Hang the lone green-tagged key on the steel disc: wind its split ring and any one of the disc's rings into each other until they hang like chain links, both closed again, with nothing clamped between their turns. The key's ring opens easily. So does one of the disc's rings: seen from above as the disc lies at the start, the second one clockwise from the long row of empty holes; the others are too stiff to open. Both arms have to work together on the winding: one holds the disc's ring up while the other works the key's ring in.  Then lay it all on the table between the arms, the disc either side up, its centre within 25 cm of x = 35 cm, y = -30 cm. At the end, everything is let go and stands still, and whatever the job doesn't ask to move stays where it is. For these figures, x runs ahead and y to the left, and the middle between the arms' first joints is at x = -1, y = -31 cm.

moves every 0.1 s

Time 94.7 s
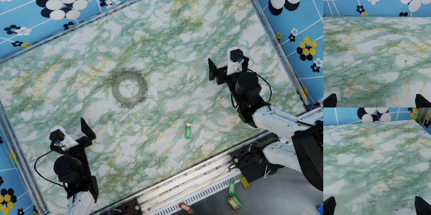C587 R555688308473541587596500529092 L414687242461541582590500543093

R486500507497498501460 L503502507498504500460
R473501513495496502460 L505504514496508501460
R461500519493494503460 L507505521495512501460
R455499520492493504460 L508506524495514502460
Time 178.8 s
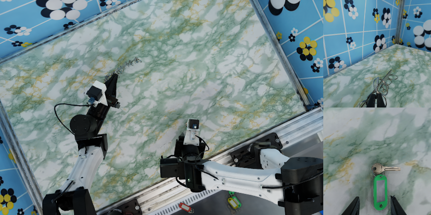C587 R524697233502589546600502491034 L461664284542502591591499458002

R505518504
R505515502
R504513501500500497500
R504512500500499497500
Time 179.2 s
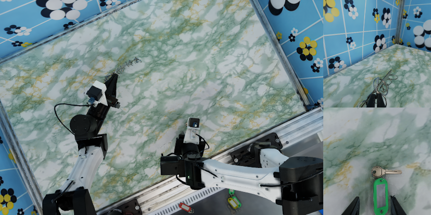C587 R524698234502589546599504490034 L461664284542502591591499458002

R505512500500499496500
R506512500500499496500
R506511500500499496500
R505509500499499496500
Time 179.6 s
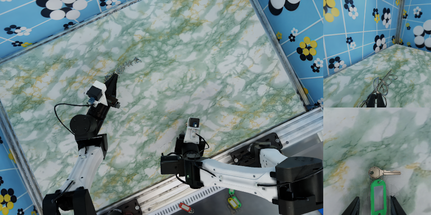C587 R525701234504588546599501490034 L461664284542502591591499458002

R502505500
R500502499
hold
R500500499499500500495
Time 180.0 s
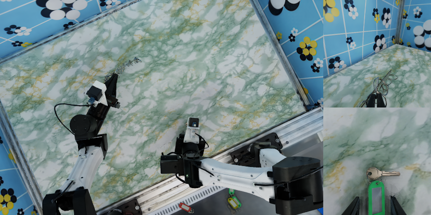C587 R525701234504588546600500491033 L461664284542502591591499458002

R500500499499501500495
R500500499499501500490
R500500499500501500490
R500500499500501500490
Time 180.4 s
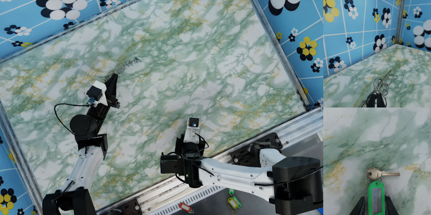C587 R525701234505588546600500491020 L461664284542502591591499458002

R500500499499501500490
R500500499499501500491
R500499499500500500493
R499499499500500500494
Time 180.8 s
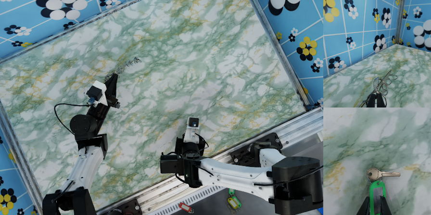C587 R525701234505588547600499491009 L461664284542502591591499458002

R500500499499500500495
R500501499499501501495
R500501498499500501495
R499502498499500501495
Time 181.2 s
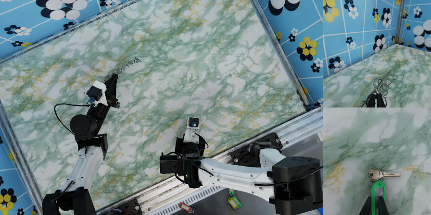C587 R525701234505588547600499491006 L461664284542502591591499458002

R500502498499500501505
R499502498
R500502498
R500502499
R500502499
R500502498
R499503498
R499502498
R500503499
R500502498
R499502498
R500503498
R500503499
R500503498
R499503498499500501528
R499503498499500501528
R500502499499501501517
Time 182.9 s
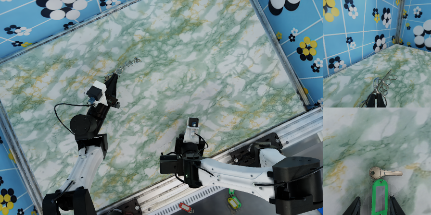C587 R525701234504589546600500491033 L461664284542502591591499458002

R501502501
R502501501
hold
hold
